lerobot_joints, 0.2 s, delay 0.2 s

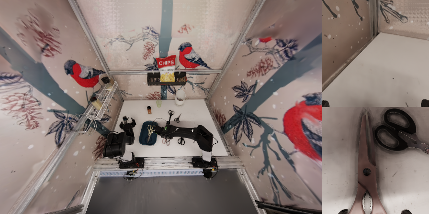R joints 65 111 80 -55 25 71, 226 -3 65, 39 -13 -91, -18 -98 6, 49. L joints 7 88 13 63 -19 -4, 354 396 117, 88 43 -20, 43 -90 -3, 86. Camera -120 59 894, 64 0 -77, -1 -100 -1
{"right_j1.pos": 65.0, "right_j2.pos": 110.9, "right_j3.pos": 79.7, "right_j4.pos": -54.9, "right_j5.pos": 24.7, "right_j6.pos": 71.4, "right_grip.pos": 56, "left_j1.pos": 6.9, "left_j2.pos": 87.8, "left_j3.pos": 13.3, "left_j4.pos": 62.7, "left_j5.pos": -18.7, "left_j6.pos": -3.5, "left_grip.pos": 100}

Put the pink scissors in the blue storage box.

{"right_j1.pos": 63.8, "right_j2.pos": 110.9, "right_j3.pos": 77.0, "right_j4.pos": -48.5, "right_j5.pos": 23.3, "right_j6.pos": 68.4, "right_grip.pos": 57, "left_j1.pos": 6.9, "left_j2.pos": 87.8, "left_j3.pos": 13.3, "left_j4.pos": 62.7, "left_j5.pos": -18.7, "left_j6.pos": -3.5, "left_grip.pos": 100}
